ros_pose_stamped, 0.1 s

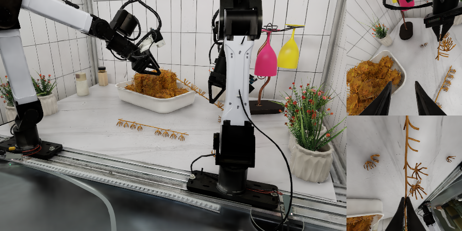R 317 -189 112, -25 23 -94, -96 -14 23, 3. L 350 27 193, 52 -61 -60, -85 -47 -26, 42. Camera -503 -342 385, 87 31 -37, 34 -94 -1
right_pose: {position: {x: 0.3171, y: -0.1887, z: 0.1123}, orientation: {x: -0.735, y: 0.655, z: 0.174, w: 0.002}}
right_gripper: {position: 0.0033}
left_pose: {position: {x: 0.3497, y: 0.0270, z: 0.1928}, orientation: {x: 0.741, y: -0.502, z: 0.430, w: 0.118}}
left_gripper: {position: 0.0424}

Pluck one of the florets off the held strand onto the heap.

right_pose: {position: {x: 0.3136, y: -0.1884, z: 0.1111}, orientation: {x: -0.615, y: 0.763, z: 0.193, w: -0.038}}
right_gripper: {position: 0.0000}
left_pose: {position: {x: 0.3310, y: -0.0046, z: 0.1865}, orientation: {x: 0.720, y: -0.560, z: 0.381, w: 0.152}}
left_gripper: {position: 0.0414}
